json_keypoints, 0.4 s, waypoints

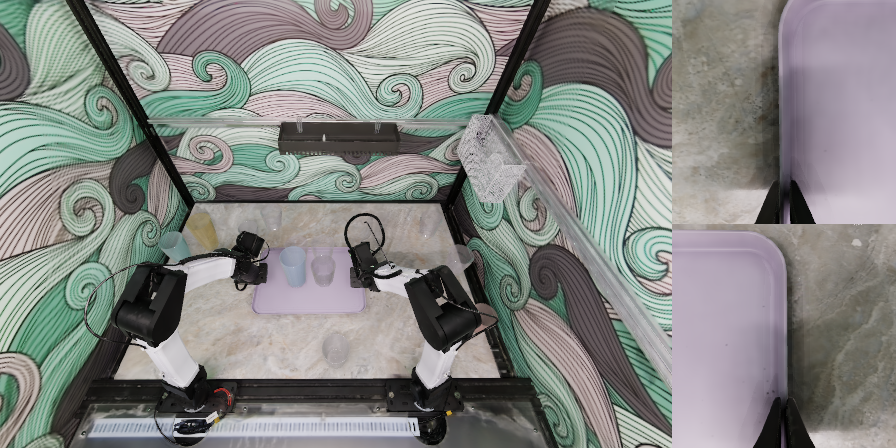R 358 -164 23, 50 2 -86, 1 -100 -1, 6. L 356 208 24, 34 1 -94, 1 -100 -1, 6. Camera -130 -64 879, 65 0 -76, 0 -100 0
{"right": {"points": [298.3, -165.4, 126.9, 358.3, -150.7, 23.2, 358.6, -176.4, 23.0]}, "left": {"points": [315.4, 206.0, 137.0, 356.3, 194.8, 24.0, 356.0, 220.8, 24.3]}}

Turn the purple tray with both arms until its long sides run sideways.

{"right": {"points": [298.4, -165.7, 129.0, 363.6, -155.5, 28.3, 363.4, -175.5, 28.2]}, "left": {"points": [319.6, 203.5, 136.7, 365.6, 192.9, 25.9, 365.6, 212.9, 25.8]}}
